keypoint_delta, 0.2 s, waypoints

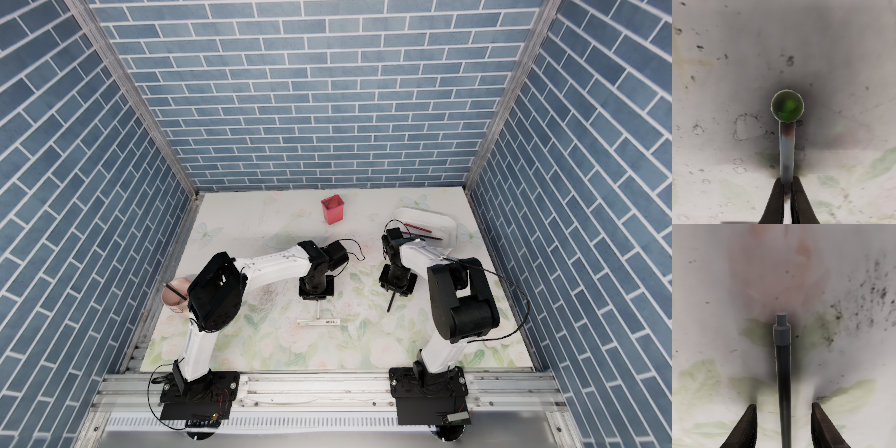R 162 866 401, 0 100 -1, 91 -1 -42, 37. L -82 865 380, -1 100 -1, 100 1 1, 7. Camera 882, -2 79 62, 100 3 0

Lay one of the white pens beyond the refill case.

R500499499497500500505500496 L505500499494500500506500500
